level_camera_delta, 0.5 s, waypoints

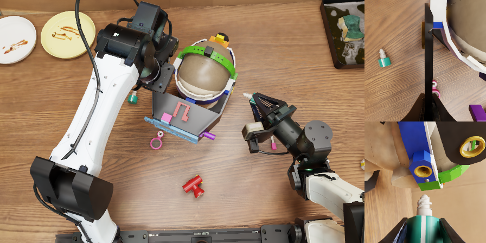R 169 728 309, -58 11 81, 11 -97 21, 27. L -80 669 335, 10 97 21, 91 0 -41, 5. Camera 888, -3 94 33, 100 3 0

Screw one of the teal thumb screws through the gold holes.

R500500500500500500473 L501510503500501500495
